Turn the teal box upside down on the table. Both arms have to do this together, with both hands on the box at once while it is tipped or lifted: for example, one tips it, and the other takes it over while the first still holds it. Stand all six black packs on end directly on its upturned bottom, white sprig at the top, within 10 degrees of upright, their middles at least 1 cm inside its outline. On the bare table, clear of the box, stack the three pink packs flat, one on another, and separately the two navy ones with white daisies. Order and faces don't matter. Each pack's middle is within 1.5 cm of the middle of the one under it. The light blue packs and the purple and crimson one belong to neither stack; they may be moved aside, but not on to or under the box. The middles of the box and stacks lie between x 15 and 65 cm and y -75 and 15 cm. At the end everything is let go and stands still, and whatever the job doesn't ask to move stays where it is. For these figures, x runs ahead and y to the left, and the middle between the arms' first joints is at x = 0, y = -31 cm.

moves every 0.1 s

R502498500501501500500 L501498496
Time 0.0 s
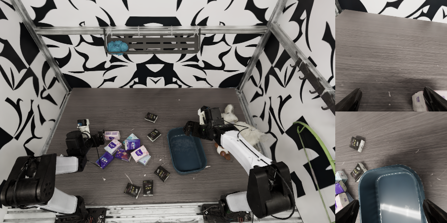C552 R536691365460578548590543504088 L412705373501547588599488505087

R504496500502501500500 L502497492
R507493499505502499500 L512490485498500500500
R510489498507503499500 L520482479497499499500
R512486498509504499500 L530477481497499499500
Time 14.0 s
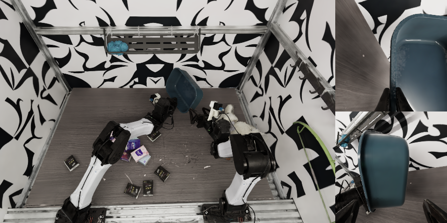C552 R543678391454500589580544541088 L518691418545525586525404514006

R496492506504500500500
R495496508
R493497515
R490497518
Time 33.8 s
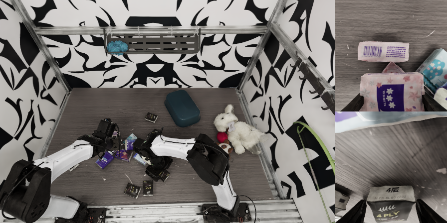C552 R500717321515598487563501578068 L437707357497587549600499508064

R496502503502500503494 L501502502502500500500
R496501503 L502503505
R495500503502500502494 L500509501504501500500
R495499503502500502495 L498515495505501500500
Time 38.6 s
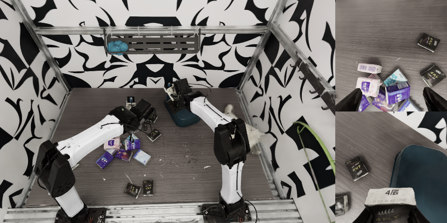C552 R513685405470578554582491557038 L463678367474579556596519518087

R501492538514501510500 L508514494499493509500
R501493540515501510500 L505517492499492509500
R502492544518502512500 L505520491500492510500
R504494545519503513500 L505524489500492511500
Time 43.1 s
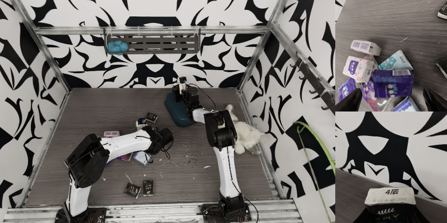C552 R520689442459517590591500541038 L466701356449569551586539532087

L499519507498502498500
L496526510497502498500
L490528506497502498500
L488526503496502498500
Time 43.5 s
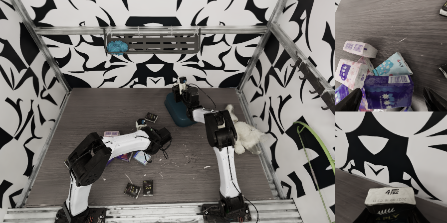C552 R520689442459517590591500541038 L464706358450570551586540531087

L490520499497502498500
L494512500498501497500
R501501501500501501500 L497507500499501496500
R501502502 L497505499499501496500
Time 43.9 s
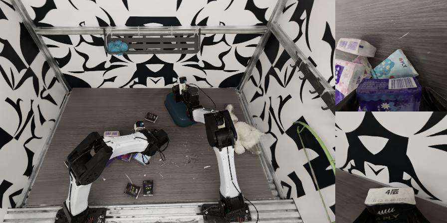C552 R520690442459517590591500541038 L462711358450570550587541529087

R502506503501502502500 L497503498499500497500
R503509504501503503500 L497501499499500497500
R502512504502503503500 L498499499500500496495
R501511503503503503500 L498499499499500496495
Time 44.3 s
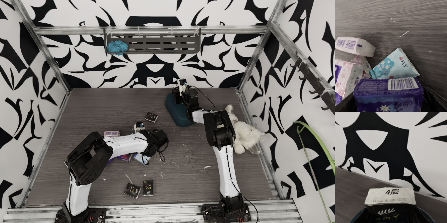C552 R520694442459518590591502541038 L462712358450570551587541529085

R501504502504503503524 L498499499499500497490
R502500502503503502524 L498497499499500497490
R502499501502502501515 L499497499500500497490
R501498501 L500497499500500497490
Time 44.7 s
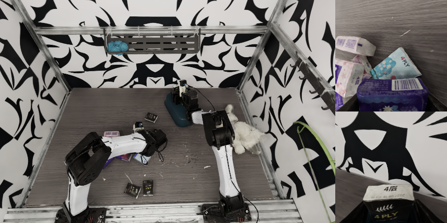C552 R520695442460516590592502540061 L461711358451572550587539529070

R501498501 L501499500500500499490
L500500500500500500490
L500500500500500500490
L500500500500500500490
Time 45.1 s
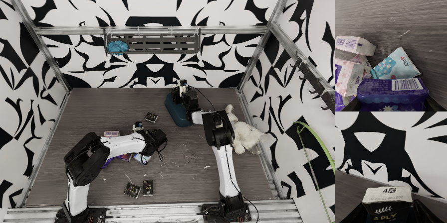C552 R520694443461514591592502539061 L462711358452572550588538529064

L500500500500500500495
L500500500500500500495
R501499498 L499497500500500500495
R501498496 L498494499500500500505
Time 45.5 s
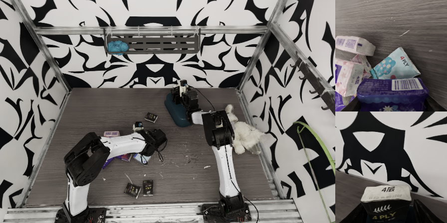C552 R521695443461514591592502539061 L462711358452572550588538529064

R503494491499501500500 L497486498
R504486488 L495479497
R506482483497502501500 L493471497498498500500
R506480480495503502500 L492465498496497499500
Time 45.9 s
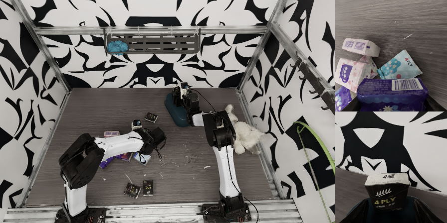C552 R522696438463517591593503537061 L461705358453573550588537529064

R503478473491506503500 L492461506493493495500
R500476468488508504500 L491458512490489492500
R491475462485510505500 L489467521487486490500
R484476458483511506500 L488478524485485489500
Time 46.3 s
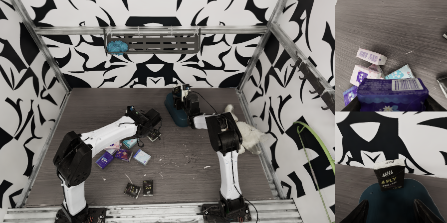C552 R523694428470528591595510529061 L458690366458580542588526539064

R486482467486510504500 L490497514485490494500
R488491467484511504500 L491515513482491494500
R489499465481514504500 L493521516482490492500
R493501469483512503500 L498517516486492492500
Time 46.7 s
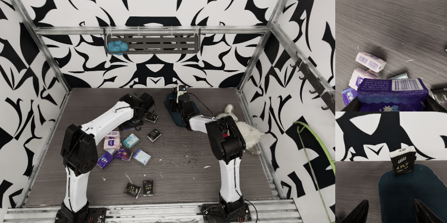C552 R517693418477541588597518517061 L455690375462588528585522547064

R489498465482512504500 L495519519487491490500
R489499463481513504500 L496522517486492489500
R494496471485511503500 L501520513488495491500
R490493470485512504500 L499525514488494489500
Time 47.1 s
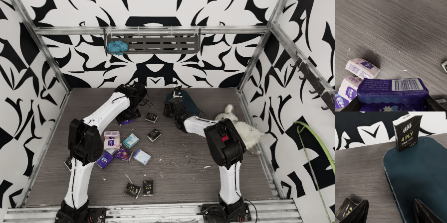C552 R512698408484557581598522504061 L452693383470594518582516554064

R489491469483514505500 L499528512488494488500
R486490466481516505500 L500531517488493484500
R483492461479516506500 L499534518488492483500
R486496460477516505505 L500536515488493483500
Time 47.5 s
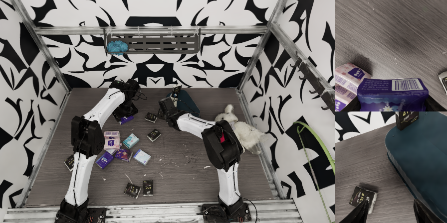C552 R506698400490569571596527487062 L449700390484598509579507561064

R490502459475517504505 L503536512489494483500
R492507460473518503500 L505535508491496485500
R493516458472517502500 L504534507493498488500
R494521456470516502500 L504529505495499492500
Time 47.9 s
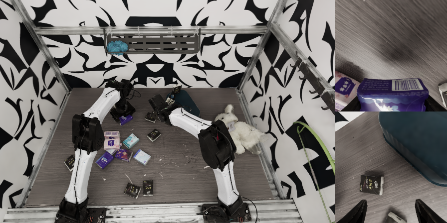C552 R500698392496582557590528466066 L447707393497600502576501565064

R493520455469516502500 L504526504497500495500
R492515457470515503500 L504526500497501497500
R491512457470515503500 L503527497497501498500
R492512456469515503500 L503522497497501498500
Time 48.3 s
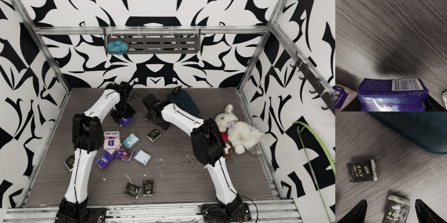C552 R495703385498593536582522447066 L448713393499600500576501565064

R492512456469514503500 L503514500
R498508462475510501500 L503506503
R500507462476509501500 L503506501
R499505465478508501500 L502506500
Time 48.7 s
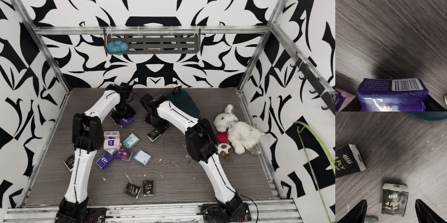C552 R493707379498598518575514435066 L448714393500600501576500565064

R498502471481507501500 L502506500
R499502478484505500500 L501506499
R501500483486504499500 L501506499
R502499489488503499500 L500506499
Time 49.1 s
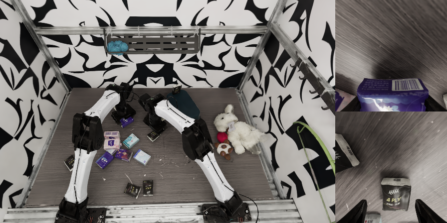C552 R489709377495600507570509429066 L448714394501600501576499565064

R505498488490502498500 L500505499
R507499487491501497500 L500504499
R509500488492500497500
R508501491493500498500
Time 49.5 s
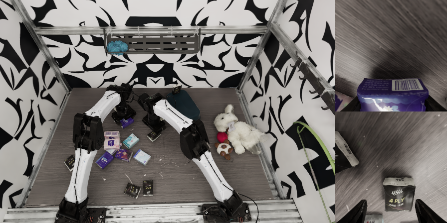C552 R488710377494600505569507428066 L448715393501600500576500565064

R508500491494500498500
R508498490494500498500
R507496490495499498500
R506495489495499498500
R506495489495499498500
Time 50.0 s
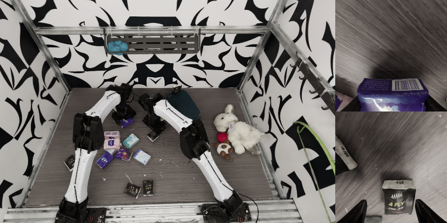C552 R489711377495600504569506428066 L448715393501600500576500565064

R507495490495499498500
R506496491495499498500
R505497492496500498500
R505499494497500498500
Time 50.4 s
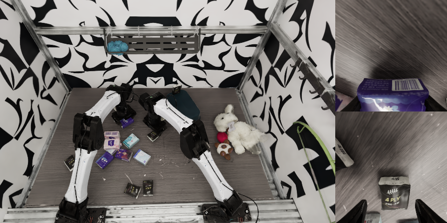C552 R489710376496600501569503428066 L448715393501600500576500565064

R504501495
R502501498
hold
hold
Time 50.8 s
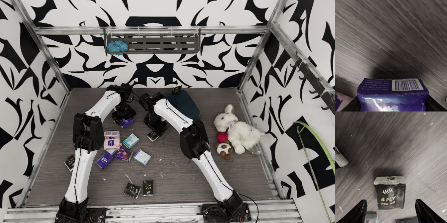C552 R490710375497600499569501428066 L448715393501600500576500565064

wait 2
R498507503
R496513506
R497518506500499500500
R497518506
R498512504
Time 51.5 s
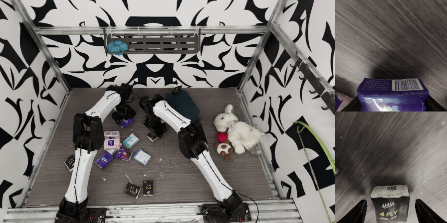C552 R490715375498600497569499428066 L448715393501600499576500565064

R499509502
R499503501503499502500 L500501503501500501500
R498499502503499502500 L500503506502500502500
R498499502503499502495 L500508507503500504500
